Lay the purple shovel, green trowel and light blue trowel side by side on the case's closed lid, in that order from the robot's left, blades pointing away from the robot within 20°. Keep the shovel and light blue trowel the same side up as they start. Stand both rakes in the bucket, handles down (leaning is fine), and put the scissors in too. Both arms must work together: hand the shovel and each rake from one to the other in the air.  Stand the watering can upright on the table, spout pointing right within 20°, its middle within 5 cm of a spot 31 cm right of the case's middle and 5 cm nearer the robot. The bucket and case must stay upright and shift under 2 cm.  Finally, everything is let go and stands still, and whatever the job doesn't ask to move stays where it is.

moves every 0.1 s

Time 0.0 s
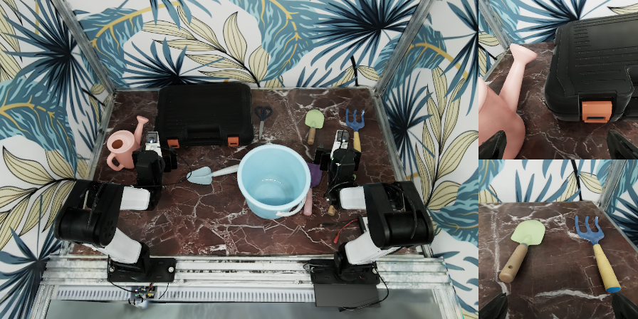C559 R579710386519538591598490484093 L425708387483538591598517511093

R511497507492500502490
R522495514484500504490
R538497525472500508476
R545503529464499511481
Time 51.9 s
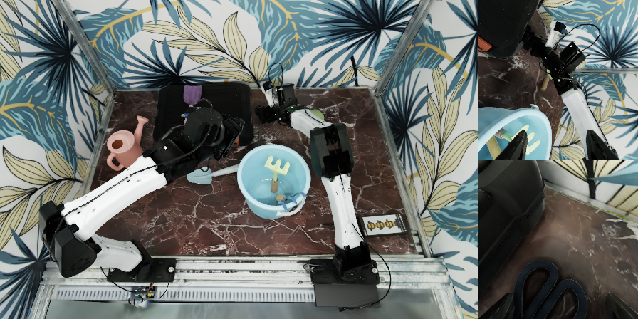C559 R523729444461567563586500552082 L496658369550551570546416528055

R500511495497500499500
R500511495497500499500
R500511495497500499500
R500510495496500499500
R499507494496500499500
R497504494497499499500
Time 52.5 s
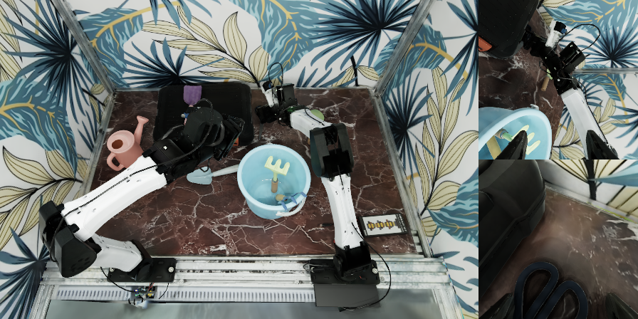C559 R523730444461567563586501552082 L496658369550551570546416528055

R495502494496499499508
R493499493496499499508
R494502494497499499500
R496497498
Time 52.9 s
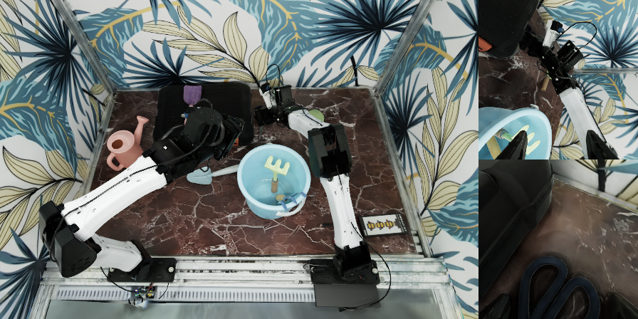C559 R521732442462569561585501553089 L496658369550551570546416528055

R499500500
R500503500
R500503500
R500502500
R500502499
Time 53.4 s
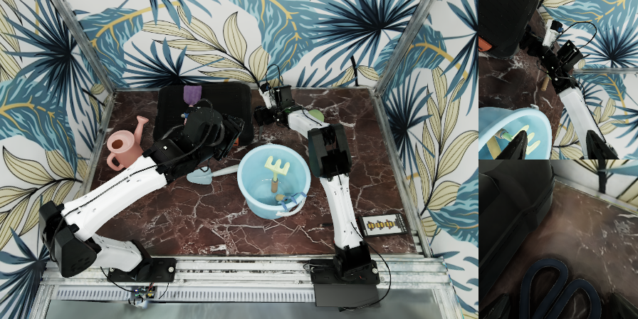C559 R521732443461569561585501553089 L496658369550551570546416528055

R501502499
R501502499
R501503498
R501502499499500500465
R501502499499500500465
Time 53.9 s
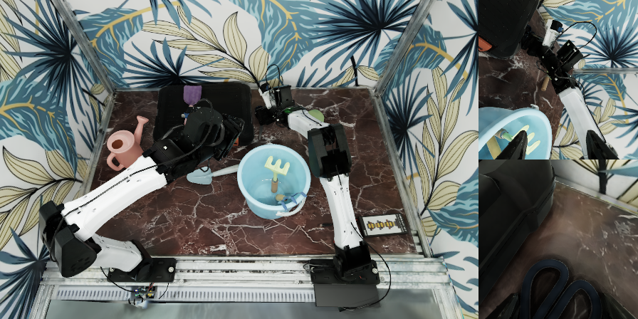C559 R521732443461568562585501553071 L496658369550551570546416528055

R501503498499500500481
R502502498499500499486
R502502498499500499486
R502502498499500499486
R501503498
R501502498
R504493496
R507484495
R509468490498501500490
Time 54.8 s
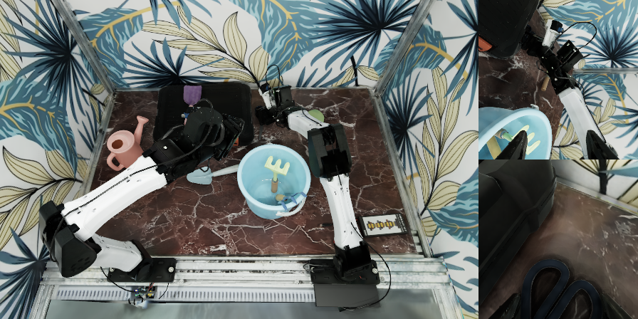C559 R521732442461569561585501553069 L496658369550551570546416528055

R511451487498502501490
R510433478496507504490
R508416473495512507490
R504398469496519511490
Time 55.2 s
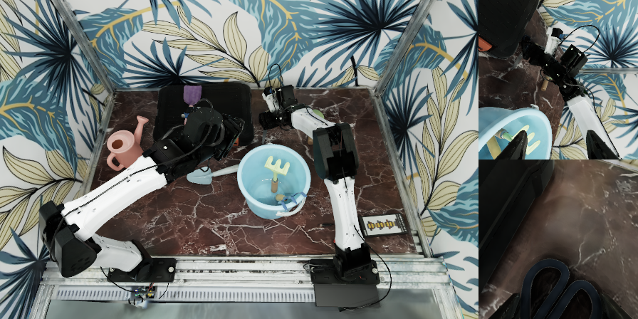C559 R525728431466579551588508546069 L496658369550551570546416528055

R500383468498524515490
R496381461498528517490
R496388456496531519490
R500403449493534520490
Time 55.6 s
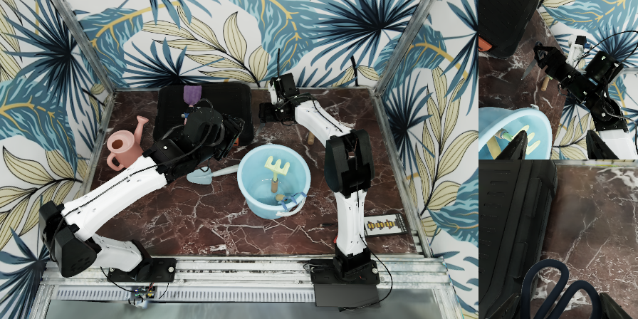C559 R522704416470582549595522522069 L496658369550551570546416528055

R503416444490536520490
R505430448490534519490
R505437455493531517490
R504448474499523513490
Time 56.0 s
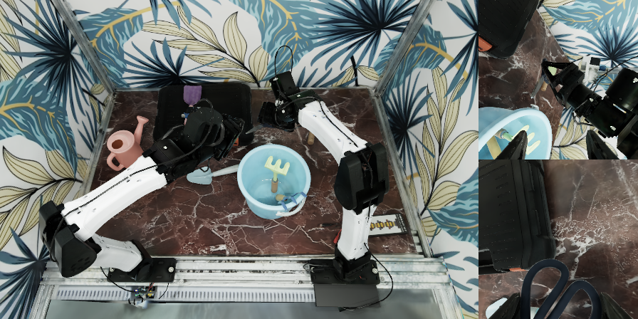C559 R522692399474587543594533489069 L496658369550551570546416528055

R504456490504515510490
R503461502508509508490
R502461506510506507490
R501458508511504506490
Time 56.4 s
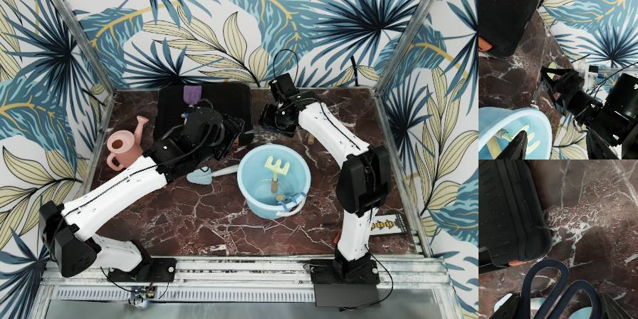C559 R523692395476589540592534479069 L496658369550551570546416528055

R500456510513503506490
R500458510512502506490
R499462509511501505490
R498473509509500504490
